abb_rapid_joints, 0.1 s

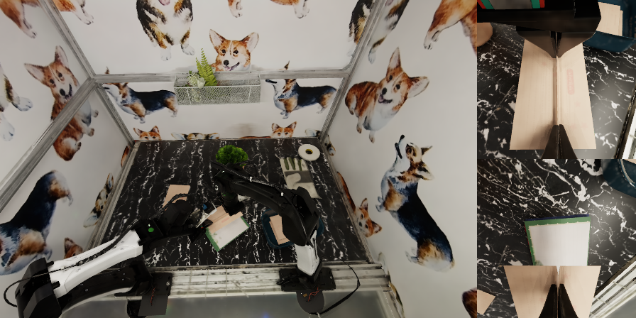R joints 49 110 98 -78 2 111, 232 -28 126, 1 -3 -100, -86 -51 1, 2. L joints -50 57 34 -20 7 7, 179 61 129, 36 -63 -69, -86 -50 1, 2. Camera -128 -49 884, 64 -1 -77, -3 -100 -1
T_ROB_R: MoveAbsJ [49.5,110.1,97.6,-78.0,2.2,110.8], vmax, fine, tool0;
T_ROB_R: g_MoveTo 2.1;
T_ROB_L: MoveAbsJ [-50.2,57.5,33.7,-19.7,7.3,6.5], vmax, fine, tool0;
T_ROB_L: g_MoveTo 1.9;

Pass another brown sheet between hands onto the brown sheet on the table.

T_ROB_R: g_MoveTo 41.3;
T_ROB_L: MoveAbsJ [-50.2,57.5,33.4,-19.2,7.3,6.5], vmax, fine, tool0;
T_ROB_L: g_MoveTo 0.0;
